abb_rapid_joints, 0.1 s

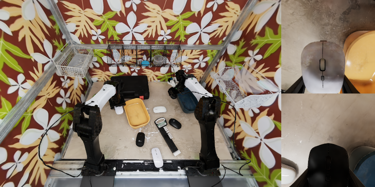R joints 7 137 127 -64 -5 -19, 523 -218 86, 25 13 -96, 45 -89 0, 60. L joints -13 113 95 -71 -1 -35, 367 225 112, 1 3 -100, 36 -93 -2, 56. Camera -46 63 795, 63 0 -78, 0 -100 0
T_ROB_R: MoveAbsJ [7.2,137.2,126.7,-63.7,-5.2,-18.9], vmax, fine, tool0;
T_ROB_R: g_MoveTo 59.6;
T_ROB_L: MoveAbsJ [-13.0,112.7,94.8,-71.5,-1.0,-34.6], vmax, fine, tool0;
T_ROB_L: g_MoveTo 56.0;

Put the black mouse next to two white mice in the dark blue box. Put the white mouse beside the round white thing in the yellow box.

T_ROB_R: MoveAbsJ [2.1,135.7,129.5,-67.0,-8.6,-16.6], vmax, fine, tool0;
T_ROB_R: g_MoveTo 54.0;
T_ROB_L: MoveAbsJ [-18.3,118.9,104.4,-77.3,-2.8,-40.0], vmax, fine, tool0;
T_ROB_L: g_MoveTo 50.9;
